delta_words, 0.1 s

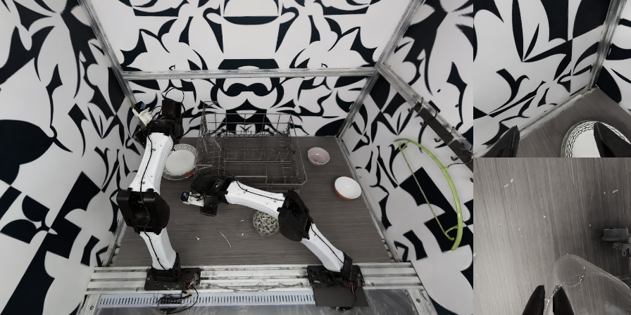R -136 814 374, -35 93 13, 12 -10 99, 7. L -360 547 566, -82 42 39, 47 10 88, 75. Camera 885, 0 78 63, 100 0 0

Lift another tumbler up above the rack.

R right 10 up 12 near 25 tipnear 2 ccw 1 tipright 3 close 7 L right 0 close 1
